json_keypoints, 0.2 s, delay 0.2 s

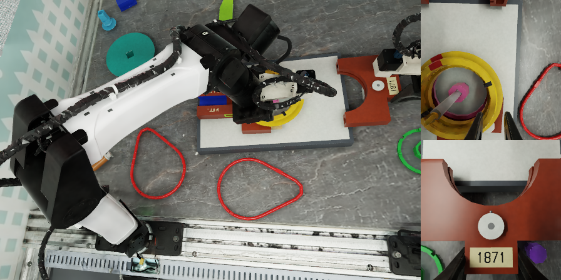R 331 -236 57, -2 52 -86, 100 6 1, 50. L 259 25 112, 1 -35 -94, -100 -6 2, 20. Camera -1 3 712, 31 21 -93, 7 -98 -20
{"right": {"points": [334.2, -298.4, 159.6, 296.6, -238.5, 56.5, 366.3, -234.0, 57.3]}, "left": {"points": [258.5, 66.3, 224.5, 239.4, 23.2, 112.3, 279.5, 25.8, 111.7]}}

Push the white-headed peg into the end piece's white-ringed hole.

{"right": {"points": [334.4, -298.3, 159.7, 316.5, -237.2, 56.9, 346.4, -235.2, 57.3]}, "left": {"points": [259.9, 74.6, 230.8, 232.6, 29.9, 120.1, 281.5, 30.9, 118.5]}}
